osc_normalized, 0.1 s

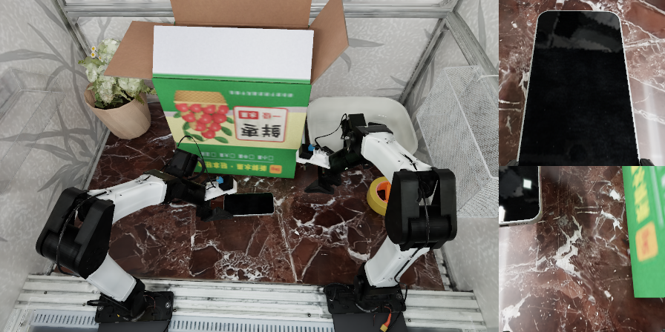R 318 -185 125, 8 67 -74, 99 -12 0, 90. L 256 51 88, -2 -78 -62, -100 1 1, 71. Camera -143 -19 878, 56 1 -83, -3 -100 -3

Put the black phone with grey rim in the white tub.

[-0.052, 0.097, -0.010, 0.023, -0.027, 0.039, -0.94, 0.000, 0.000, 0.000, 0.000, 0.000, 0.000, -0.20]
